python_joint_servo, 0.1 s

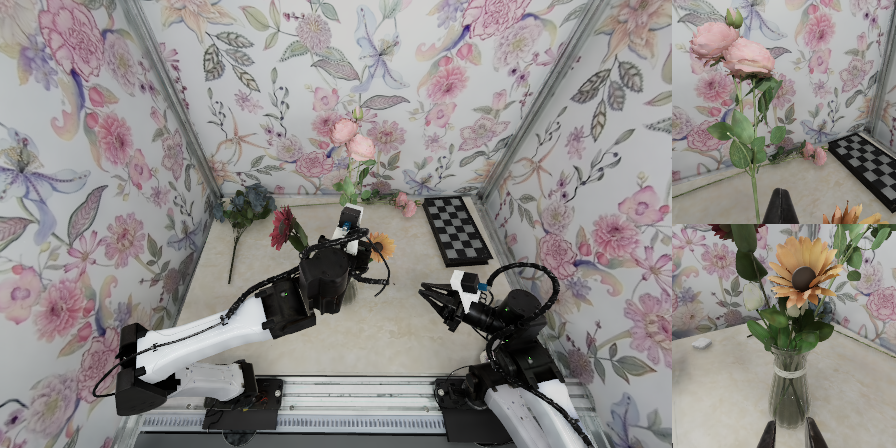R joints 11 21 24 -10 -47 -4, 171 -146 278, 53 84 -7, 85 -53 0, 16. L joints -68 69 68 -2 -50 1, 250 23 422, 95 -31 -4, -31 -95 -6, 0. Camera -128 62 882, 64 0 -77, 0 -100 0
right.servo_j([0.198, 0.362, 0.423, -0.174, -0.823, -0.072])
right.gripper.move(0.016)
left.servo_j([-1.192, 1.201, 1.188, -0.032, -0.878, 0.015])
left.gripper.move(0.000)

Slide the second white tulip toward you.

left.servo_j([-1.198, 1.210, 1.200, -0.060, -0.884, 0.011])
